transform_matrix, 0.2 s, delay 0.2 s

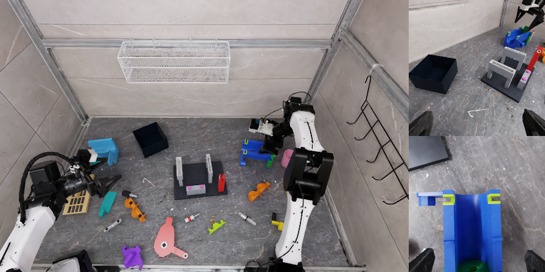R 478 -316 136, 22 43 -87, 96 -23 13, 94. L 291 248 215, 66 -69 -28, -71 -70 4, 94. Camera -115 -77 873, 65 1 -76, 1 -100 0
right matrix: 0.148 0.964 0.221 0.478 0.870 -0.233 0.434 -0.316 0.470 0.129 -0.873 0.136; gripper: 0.094
left matrix: 0.224 -0.714 0.663 0.291 -0.177 -0.699 -0.693 0.248 0.958 0.038 -0.283 0.215; gripper: 0.094

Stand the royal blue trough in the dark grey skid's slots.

right matrix: 0.119 0.978 0.174 0.473 0.864 -0.188 0.468 -0.317 0.490 0.095 -0.867 0.128
left matrix: 0.165 -0.740 0.652 0.288 -0.178 -0.672 -0.718 0.247 0.970 0.003 -0.243 0.218
